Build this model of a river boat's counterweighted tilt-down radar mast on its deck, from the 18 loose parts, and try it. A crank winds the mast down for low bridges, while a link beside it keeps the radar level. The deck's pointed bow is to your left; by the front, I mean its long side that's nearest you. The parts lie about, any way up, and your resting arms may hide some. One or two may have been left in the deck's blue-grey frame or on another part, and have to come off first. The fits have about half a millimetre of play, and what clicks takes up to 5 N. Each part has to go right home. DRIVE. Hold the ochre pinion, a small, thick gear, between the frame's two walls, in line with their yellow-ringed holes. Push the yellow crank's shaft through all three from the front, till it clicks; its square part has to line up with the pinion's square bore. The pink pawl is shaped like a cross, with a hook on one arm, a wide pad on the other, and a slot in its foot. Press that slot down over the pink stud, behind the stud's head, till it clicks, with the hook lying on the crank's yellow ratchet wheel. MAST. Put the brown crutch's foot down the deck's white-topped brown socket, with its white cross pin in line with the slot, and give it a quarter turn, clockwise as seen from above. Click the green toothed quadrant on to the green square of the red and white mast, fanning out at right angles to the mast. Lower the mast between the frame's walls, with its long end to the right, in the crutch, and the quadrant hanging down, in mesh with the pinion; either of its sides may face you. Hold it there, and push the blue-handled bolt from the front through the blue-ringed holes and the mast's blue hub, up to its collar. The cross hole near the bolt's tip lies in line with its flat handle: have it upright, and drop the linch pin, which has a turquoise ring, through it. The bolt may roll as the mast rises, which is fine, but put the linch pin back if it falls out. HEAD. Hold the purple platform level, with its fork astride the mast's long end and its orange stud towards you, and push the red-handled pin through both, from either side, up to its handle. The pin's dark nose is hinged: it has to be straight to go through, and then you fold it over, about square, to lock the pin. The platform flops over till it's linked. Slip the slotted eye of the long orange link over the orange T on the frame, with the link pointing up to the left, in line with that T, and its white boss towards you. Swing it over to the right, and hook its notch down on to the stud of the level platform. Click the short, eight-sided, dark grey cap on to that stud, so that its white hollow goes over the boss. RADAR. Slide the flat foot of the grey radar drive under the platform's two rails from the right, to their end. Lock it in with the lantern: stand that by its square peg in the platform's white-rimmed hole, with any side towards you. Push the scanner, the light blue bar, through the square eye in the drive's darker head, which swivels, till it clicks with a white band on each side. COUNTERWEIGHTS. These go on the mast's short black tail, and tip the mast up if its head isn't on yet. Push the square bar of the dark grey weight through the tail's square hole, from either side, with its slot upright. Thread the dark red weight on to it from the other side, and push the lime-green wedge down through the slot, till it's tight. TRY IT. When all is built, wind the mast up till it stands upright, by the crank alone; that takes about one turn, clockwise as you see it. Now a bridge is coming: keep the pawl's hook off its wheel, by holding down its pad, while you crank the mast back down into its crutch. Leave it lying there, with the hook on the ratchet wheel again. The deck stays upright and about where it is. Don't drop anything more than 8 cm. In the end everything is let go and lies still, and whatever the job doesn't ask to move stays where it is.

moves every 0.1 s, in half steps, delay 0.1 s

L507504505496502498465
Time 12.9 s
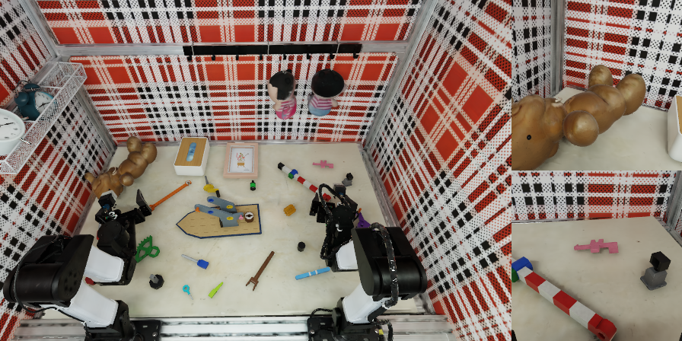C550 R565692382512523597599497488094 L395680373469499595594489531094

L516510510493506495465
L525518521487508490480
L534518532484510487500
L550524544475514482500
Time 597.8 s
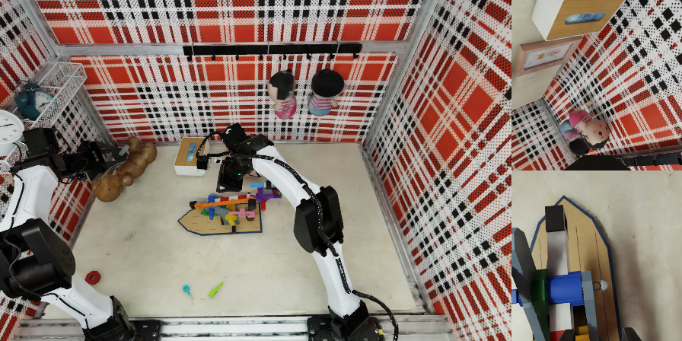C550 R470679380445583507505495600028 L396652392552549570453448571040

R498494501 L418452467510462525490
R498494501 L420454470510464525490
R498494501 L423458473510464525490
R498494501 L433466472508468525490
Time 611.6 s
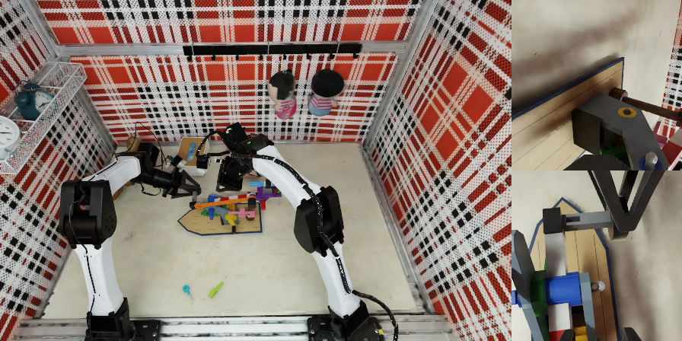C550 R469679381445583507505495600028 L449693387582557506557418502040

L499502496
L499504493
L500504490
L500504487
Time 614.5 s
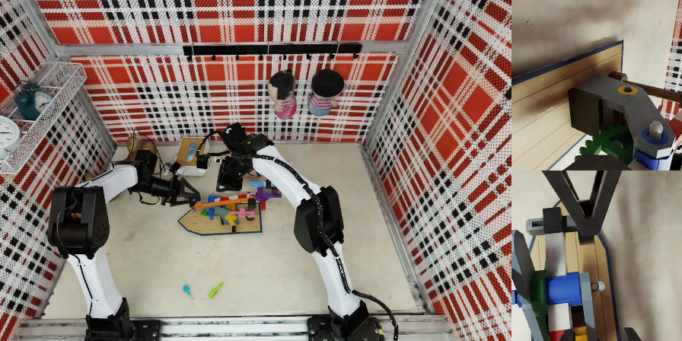C550 R469679381445583507505495600028 L450693379583556506556417501040

L499502496
L499502496
L499502496
L499502496
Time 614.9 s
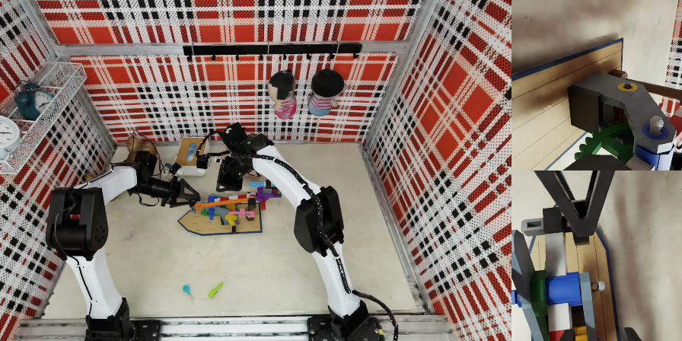C550 R469679381445583507505495600028 L450693378583556507556417500040

hold
L499502498
L499502498
hold
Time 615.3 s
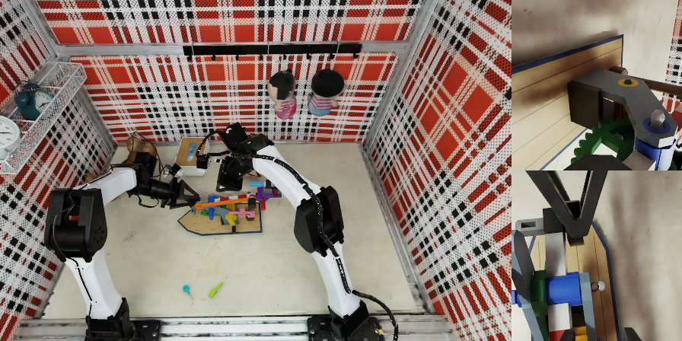C550 R469679381445583507505495600028 L450693376583556507556417500040

L499502498
hold
L499502498
hold
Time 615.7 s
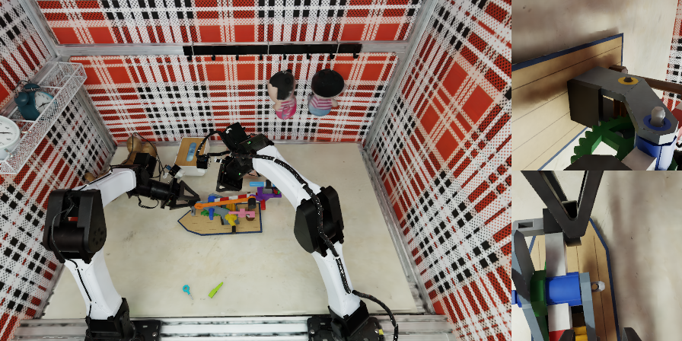C550 R469679381445583507505495600028 L450693376583556507556417500040

hold
hold
hold
hold
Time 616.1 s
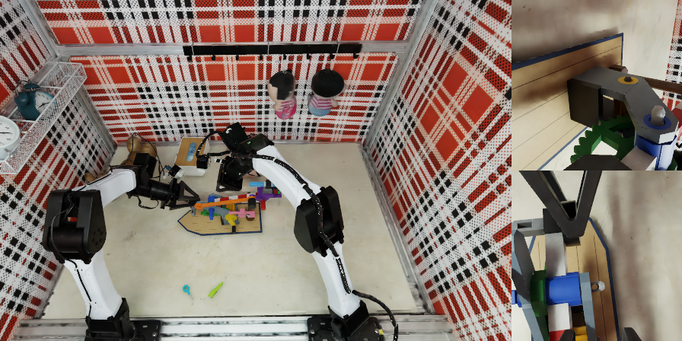C550 R469679381445583507505495600028 L450693376583556507556417500040

hold
L500500503500500500520
L499500506503500500520
L499500506503500500518
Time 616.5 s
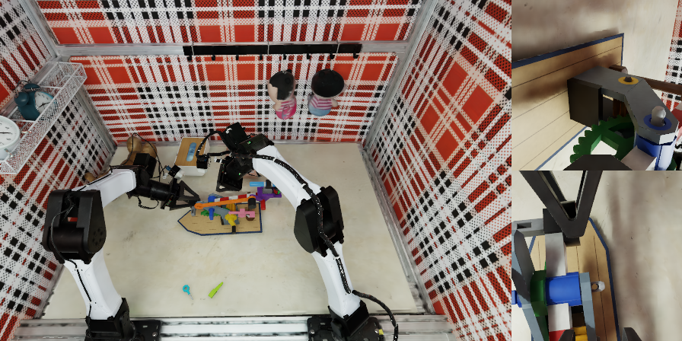C550 R469679381445583507505495600028 L450692376583556507556417502058

L498502504
L498506504
L498508504
L498508504
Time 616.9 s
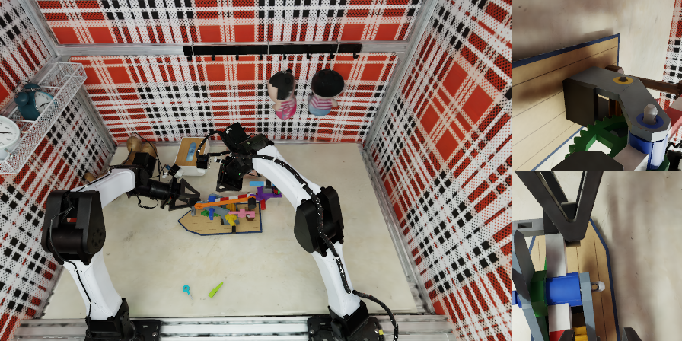C550 R469679381445583507505495600028 L450692376583555508555417501058

L498508504
L497508503
L497508503
L498508501
L498508501
L498508501
L498508501
L498508501
L498506501
L498506501
L498506501
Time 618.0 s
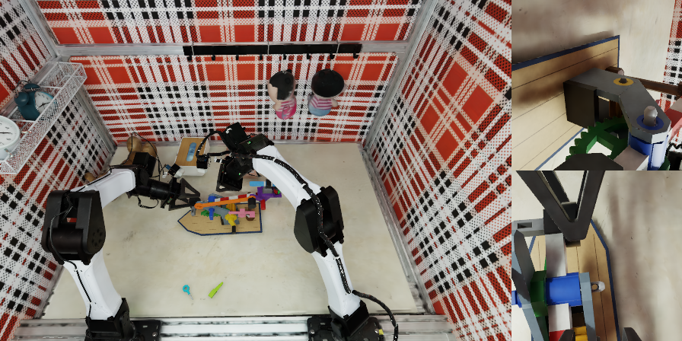C550 R469679381445583507505495600028 L450692376583555508555417500058

L498504501
hold
hold
hold
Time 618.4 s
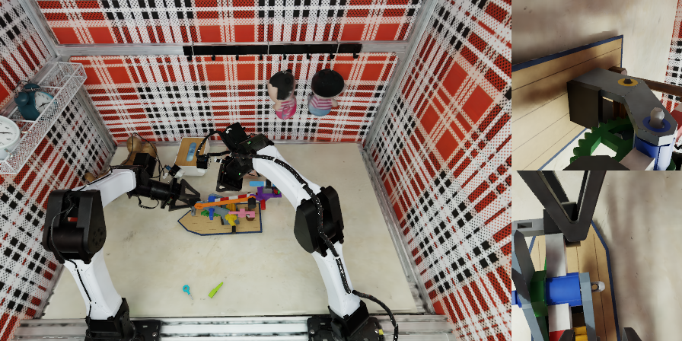C550 R469679381445583507505495600028 L450693376583556508556417501058

hold
L496496501
L491494502
L490492500
L487492497
L487496497
L489498496
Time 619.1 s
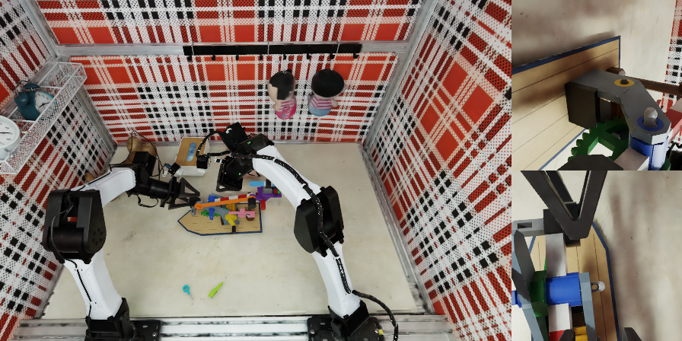C550 R469679381445583507505495600028 L450692377583556508556417499058

L492498496
L493498498
L493498498
L493498498
